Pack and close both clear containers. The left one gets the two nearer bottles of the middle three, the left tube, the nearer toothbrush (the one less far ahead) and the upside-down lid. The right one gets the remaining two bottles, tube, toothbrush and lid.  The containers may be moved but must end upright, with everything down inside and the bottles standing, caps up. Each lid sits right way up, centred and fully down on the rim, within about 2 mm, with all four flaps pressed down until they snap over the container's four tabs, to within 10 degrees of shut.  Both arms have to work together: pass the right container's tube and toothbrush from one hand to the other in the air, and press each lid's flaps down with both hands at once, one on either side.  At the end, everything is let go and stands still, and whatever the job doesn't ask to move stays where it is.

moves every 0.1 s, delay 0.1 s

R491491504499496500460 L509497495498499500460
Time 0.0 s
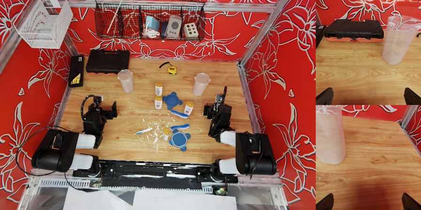C561 R582711368517544588598486488094 L430705367505526596600497496094

R482481508498491499460 L519494491496499499460
R473469513498486499474 L529490486494497499477
R466462516499482498500 L530490484491494498500
R467470511497482498500 L523496485489492499500
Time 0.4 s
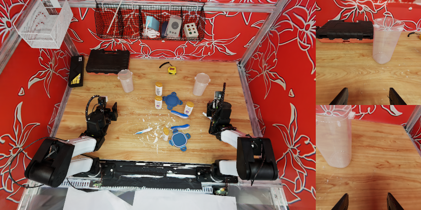C561 R579706370511545589599485495052 L439701363509527596600496491053

R467479507493482498500 L518501483485489500500
R466481506492481498500 L517504481483487501500
R468480506493482498500 L516502482484488501500
R465478506494481498500 L517498481485487501500
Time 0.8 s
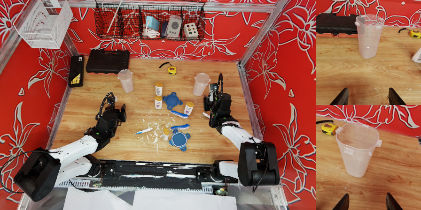C561 R570697375497549587598484512051 L451697358509537593600494493052

R463478506494480498500 L516497480484486501500
R464481505494481499500 L514497482486486502500
R462483506493481499500 L516497482486486502500
R459488505491480499500 L514499481486486503500
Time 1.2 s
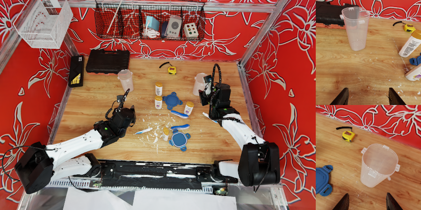C561 R560689379483551584594483529051 L463694354505549587600491499052

R460490504491481499500 L513498481487487503500
R458490504491481499500 L514496480489488503500
R457491504491481499500 L514497479491488504500
R457492504491482499500 L514497479492489505500
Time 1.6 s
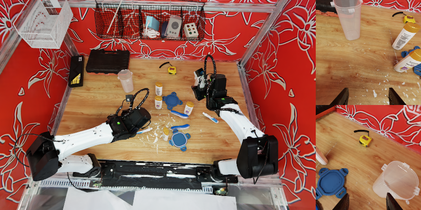C561 R549684382470557576587485546051 L473692348500559581599491507052

R455494504492482499500 L515497479493490505500
R454497504492482499500 L514496479494490505500
R453498504492482499500 L514495479495491505500
R453500505492482499500 L515495479496492505500
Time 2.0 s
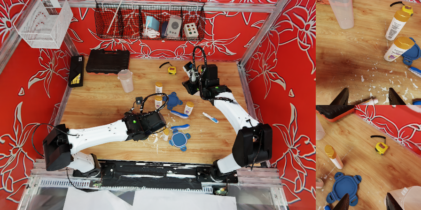C561 R535681386458562566578487561051 L484691342496566575599492512052

R453502504492481500500 L514495480497492505500
R453503504492481500500 L515495480497493506500
R452506503492481500500 L517496479496493506500
R452508502492480500500 L519496478496494506500
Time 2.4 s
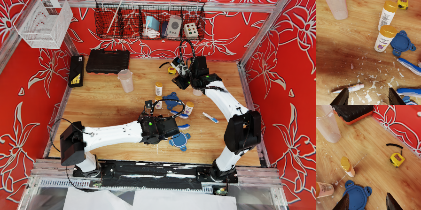C561 R521680391448566555567491574051 L495689335494569572598492516052

R456508501493481500500 L515497479495494506500
R462510499493482500500 L513499479495495506500
R469511497493483500500 L509501480494495507500
R473511496494484500500 L507501482495496507500
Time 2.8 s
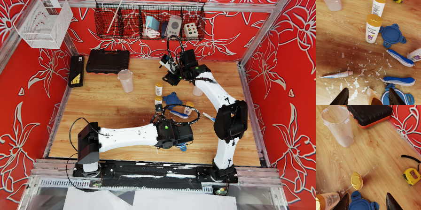C561 R509682395441568542553494584051 L505688329492572569598492519052

R481509494495488500500 L500502487496496507500
R487512492495490500500 L497503489496496508500
R490513491496491500500 L496503491496497508500
R491513494497492501500 L498503491496497507500
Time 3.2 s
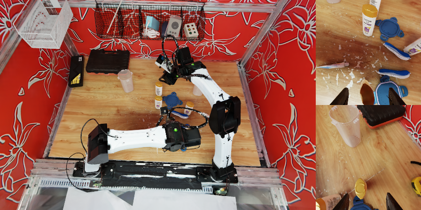C561 R505685395438570534545497589051 L510689325490575566597493522052

R491512496497493501500 L497504491497498507500
R492512496497495501500 L493504493498498507500
R493511497498496501500 L491505495498499507500
R494511497498496501500 L490505497499499507500
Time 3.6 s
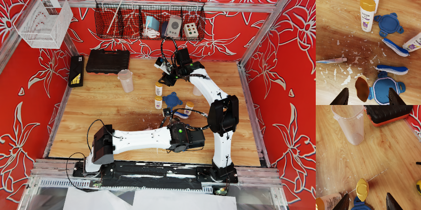C561 R504688395437571531542498591051 L513689324489577563597494524052

R494513497498497502500 L490505497499499507500
R494513497498497502500 L490505498499499507500
R495512497498497501500 L490505498499499507500
R494508497498497501500 L490504498499499507500
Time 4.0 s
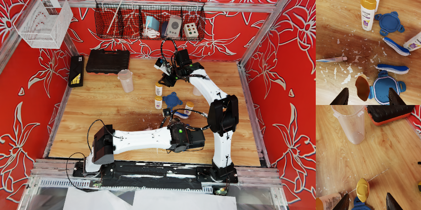C561 R504690394437571530541498591051 L513690323489577563597494524052

R494507498499497502500 L490504498500499507500
R494507498498497502500 L490503499500499507500
R494507498498498502500 L491502499500500506500
R495507497 L493500499500500504500
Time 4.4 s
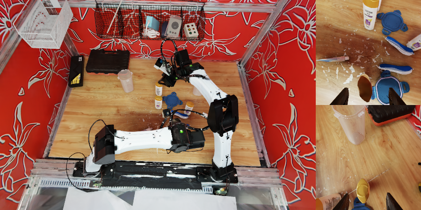C561 R503690394436571530540498592051 L512691323486577562597497525052

R497504498 L496498500
R498502498 L498498500
R498501499 L499498500
hold
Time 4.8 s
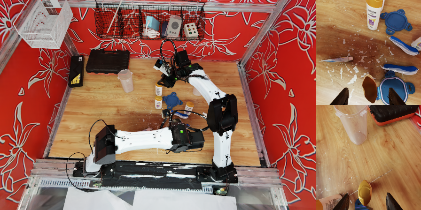C561 R502691394435570528539500592051 L510691323484577562597500525052

L501498501
L501498501
L501498501
L501498501
L501498501
L501498501
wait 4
R499505499501499500500
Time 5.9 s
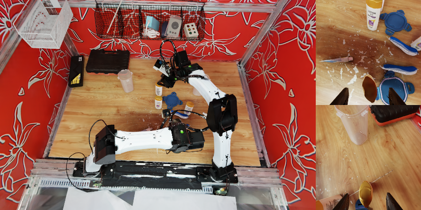C561 R502691394434570528539500592051 L510691323484577562597500525052

R496509499
R496512499
R495509500
R496507502
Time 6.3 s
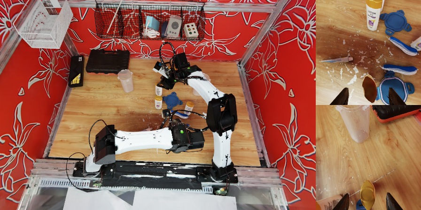C561 R501695393435571527538500592051 L510691323484577562597500525052

R498506502
R499505502502499500500
R500506501
R500506501
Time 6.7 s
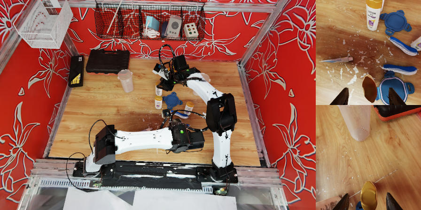C561 R501698393434571527538500593051 L510691323484577562597500525052

R500505501
R500502501
R499499502
R499498502
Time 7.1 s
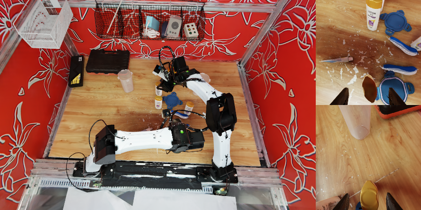C561 R501700393435571527538500593051 L510691323484577562597500525052

R500498502
R500498501
R500498501
hold
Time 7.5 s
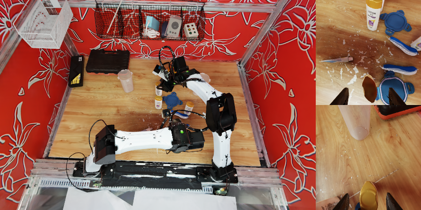C561 R501700393434570527538500593051 L510691323484577562597500525052

hold
hold
hold
hold
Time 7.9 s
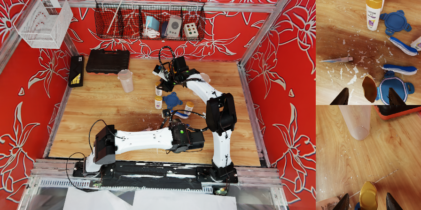C561 R501700393434570527537499593051 L510691323484577562597500525052

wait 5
R500499500499500500460
R500499500499500500460
R500499500499500500468
R500499500499500500478
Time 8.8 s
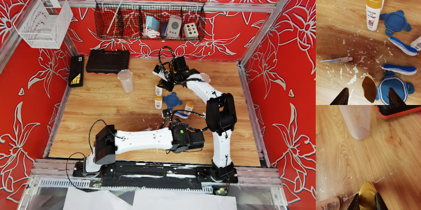C561 R501700393434570527537499593024 L510691323484577562597500525052

R500499500500500500478
R500499500500500500478
R500491500 L501499501
R500484500 L503498501500501500500
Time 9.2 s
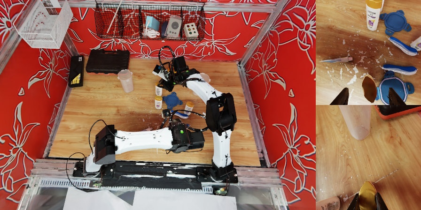C561 R501700393434571527537500593024 L510691323484577562597500525052

R505476502500503500490 L505497501501503500500
R510473501500505500490 L506498501501504501500
R521470501499508500490 L507498501500505501500
R530463502500510500490 L508497501500506501500
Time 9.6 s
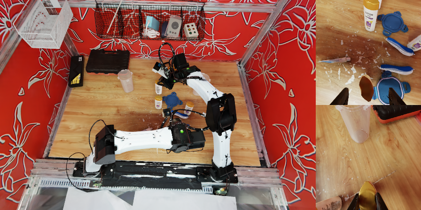C561 R501696393435571526538500593024 L512690323486577563597498524052

R534456505502511501490 L508498501500506501500
R538447507504512501490 L508499501500506502500
R538445506505511501490 L509499501500506502500
R538448504504511501490 L510499501501506501500
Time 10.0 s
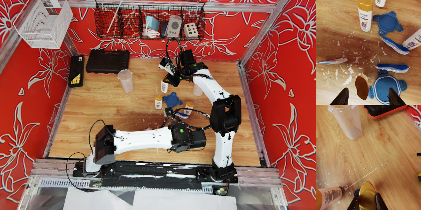C561 R510689395437572530546502589024 L514688323489577563598497520052

R529461501503509500490 L507502500500505502500
R530463500502509500490 L507504500500504503500
R532462499502509500490 L508504500500504503500
R537457500502511500490 L509505500500505503500
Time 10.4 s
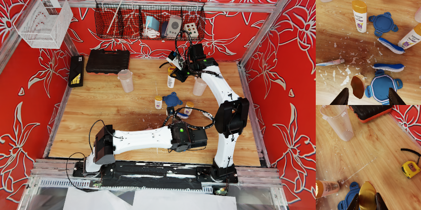C561 R519681396440571536553502585024 L516687324492577564598496517052

R531460500503509501490 L506508500500504504500
R532459499504510501490 L506511500500504505500
R533460497504510500490 L508511500500504504500
R538458497503512500490 L509511501500505504500
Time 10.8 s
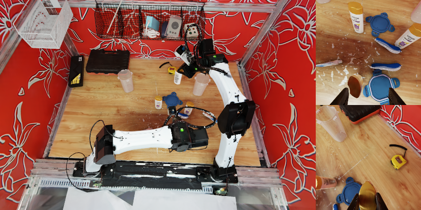C561 R528673398442571541560503580024 L517686324494576564599496515052

R531462498504510500490 L508510500500504504500
R534463498504511500490 L508510501500504503500
R536466497503512500490 L508510501500505503500
R543465498503513500490 L508511501500505504500
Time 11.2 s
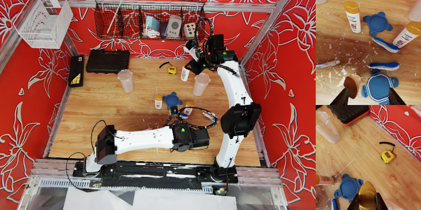C561 R537667399446571546567502575024 L519687324495576564599496512052

R535469497503511500490 L507511500500504504500
R537473497503512499490 L506512500499504504500
R535479497503512499490 L506512500499504504500
R536481498503512498490 L507512500500504503500
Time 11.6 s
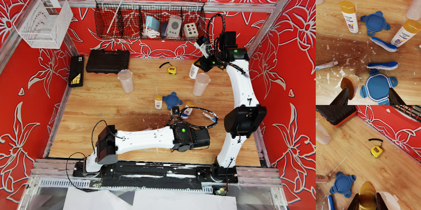C561 R549663400451571551574503567024 L520687324496576565599497510052

R535481498504512498490 L506512500500503503500
R527482497504509498490 L505512500499503503500
R521484496504507499490 L504513500499502504500
R517486496504506499490 L503513500499502504500
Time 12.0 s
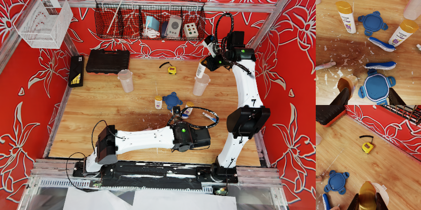C561 R557662401457571555580502560024 L521687324498576565600496508052

R518487496503506499490 L503513500499502504500
R517488497503506499490 L503512500499502504500
R516488497504505499490 L503510500499502503500
R515489497504505498490 L502507500
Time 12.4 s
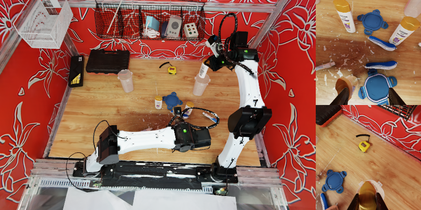C561 R561662401458572556582502558024 L522689324497576565600498507052

R515489497503505498490 L502503500
R515488498504505498490
R512487498504504499490
R509486497504503499490
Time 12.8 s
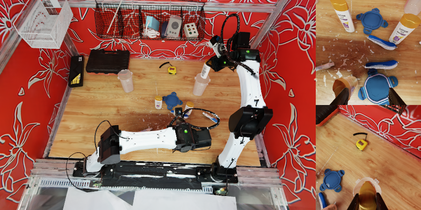C561 R564663401460572556583502556024 L522690325497576565600499506052

R506486497504503499490
R505486497504502499490
R505486497504502499490
R505486497504502499490
R505487497504502499490
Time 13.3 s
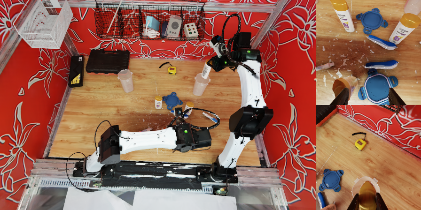C561 R565663401460572557583502555024 L522691325497576565600500506052

R504489497504502499490
R502494499503501499490
hold
R501505503
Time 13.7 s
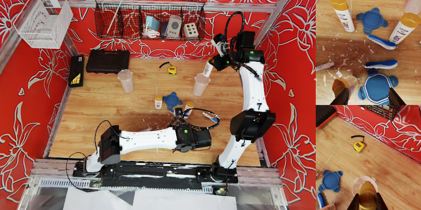C561 R566658400462570561584499554024 L522691324497576564600500506052

R500506503
R500506502
R500505502
R500505502
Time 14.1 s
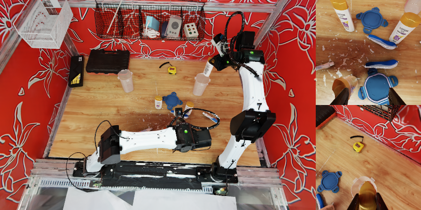C561 R566658400462570561584498554024 L522691324497577564600500506052

R500504501
R500504501
R500504501
R500504501
R500504501
R500504501
R500503501
R500502501
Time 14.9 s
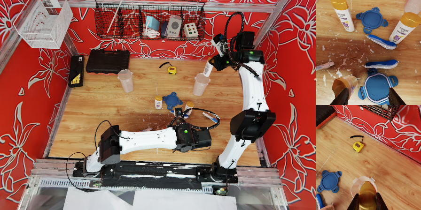C561 R566659400462570561584499554024 L522691324497577564600500506052

hold
hold
hold
R499498499
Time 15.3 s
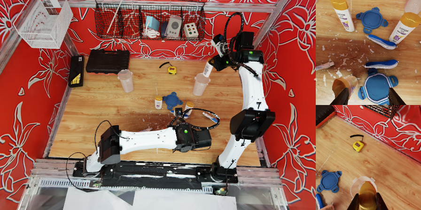C561 R566660400462570560584499554024 L522691324497577564600500506052

R502501504502504500490
R504505508504508500490
R503511507503507500490
R501507503504505500490
R500498502507502500490
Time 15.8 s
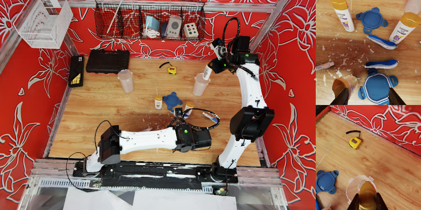C561 R567668402465573559587501550024 L522691324497577564600500506052

R499495500508501500490
R498496500509500499490
R497498501509500499490
R497502501508500500490
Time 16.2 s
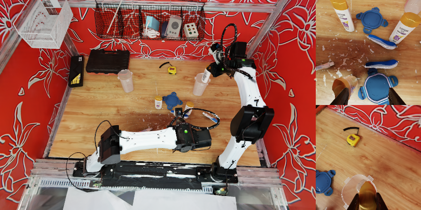C561 R567675402466572560587501549024 L522691324497577564600500506052

R498506501508500500490
R498508500507500500490
R497506499506500500490
R497497501507500500490
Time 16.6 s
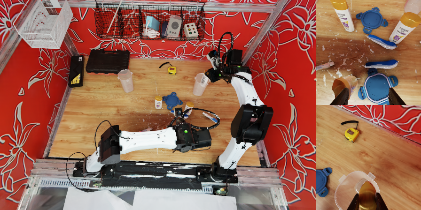C561 R567685401465573559587502549024 L522691324497577564600500506052

R497494501507500500490
R497493501507500500490
R497493500506500500490
R497491500506500500490
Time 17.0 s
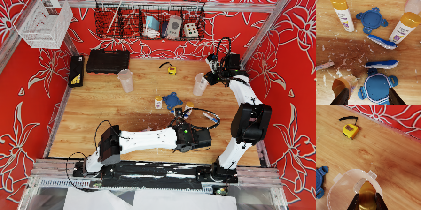C561 R567691401466573560587501549024 L522691324497577564600500506052

R497488501506500500490
R498488501505500500490
R499489500504500500490
R500492500503500500490
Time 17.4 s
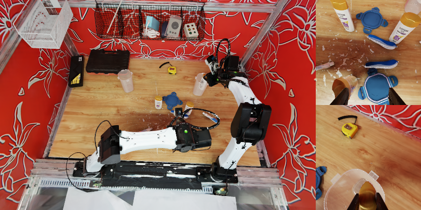C561 R567692401466572560587501549024 L522691324497577564600500506052

R501495499
R500494499
R500494499
R499493499
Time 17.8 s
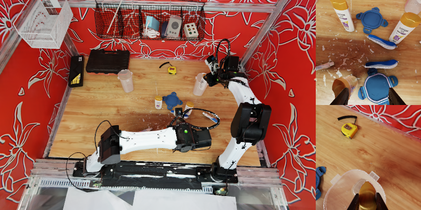C561 R567693401466572561587500549024 L522691324497577564600500506052

R499493499
R499493499
R499492499
R499492499
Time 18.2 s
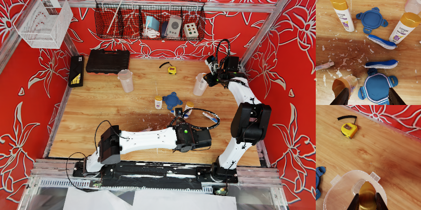C561 R568693402466572561587500549024 L522691324497577564600500506052

R499492499
R499493499
R500494500
R500497500
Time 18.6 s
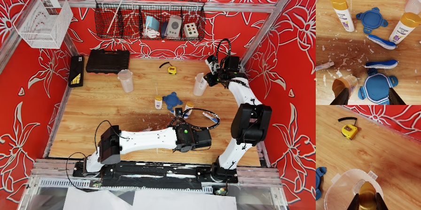C561 R567691401466571562587500549024 L522691324497577564600500506052

hold
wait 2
R499500500500500500514
R499500500500500500506
hold
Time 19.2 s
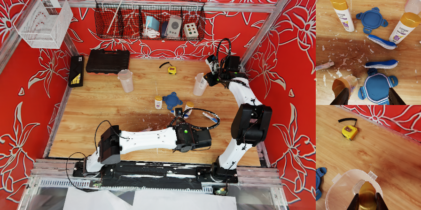C561 R568691401466570562587499549028 L522691324497577564600500506052

hold
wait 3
R500494499 L499500499
R499487499 L497499499500499500500
R499477498499499500500 L495498499500498500500
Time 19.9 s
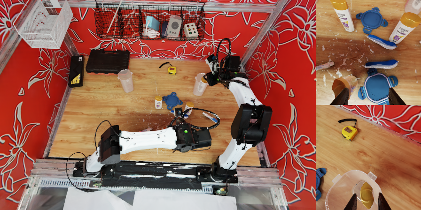C561 R567690401466570562587499549030 L522691324497577564600500506052

R498468497499497500500 L494497499500496500500
R492470486498492499521 L491496498500495500500
R486478474497488499521 L489495497500494499500
R480490461495484498512 L488496497500495500500
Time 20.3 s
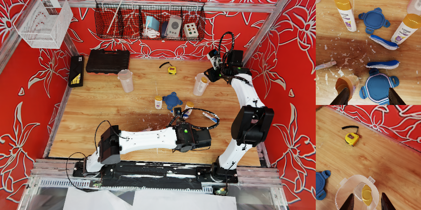C561 R567681401464569563586498552044 L521690324495577564600500508052

R477497456494483498500 L487496497500495500500
R475502455494482497500 L487495496500496500500
R472508453493481496500 L487495496501496500500
R471510453493481496500 L487496496501496500500
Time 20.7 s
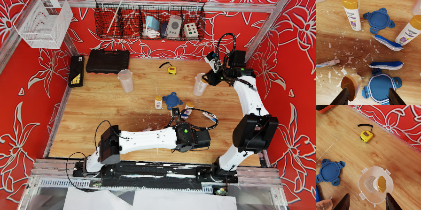C561 R561676391457570557577496563050 L519690324492577563599500513052

R472511452494481496500 L486495496501497500500
R474512452494481496500 L486494496501497499500
R475514451494481497500 L485493497501497499500
R476515453494482497500 L486491497501497498500
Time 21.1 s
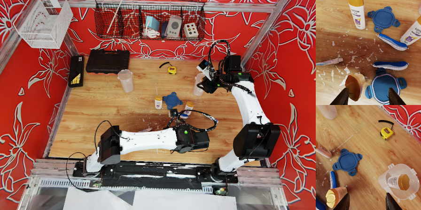C561 R553676378451573547565495576050 L517692323489577563599502515052

R477521455494482498500 L486491497501496498500
R480522461494484499500 L487492497501496498500
R483523466494486500500 L487493497501497499500
R489517477494490500500 L488492497
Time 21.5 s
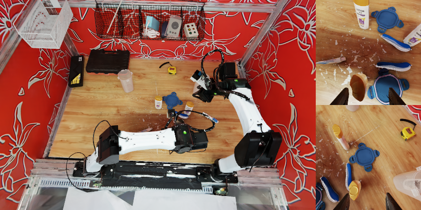C561 R546680366446575537552495585050 L515692323487577563598501518052

R492517484495492500500 L489492497
R494518489496493500500 L489491498501498498500
R495521489495494500500 L489492498
R495520491496495501500 L490492498
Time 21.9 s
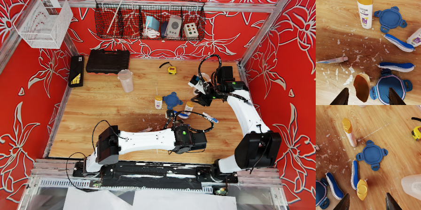C561 R545684363444576532546497589050 L513693323486577563598502520052

R495515494497496501500 L492492498
R495514496497497501500 L493492498
R496514497497497501500 L493492499501498498500
R496516497497498501500 L493492499501498498500
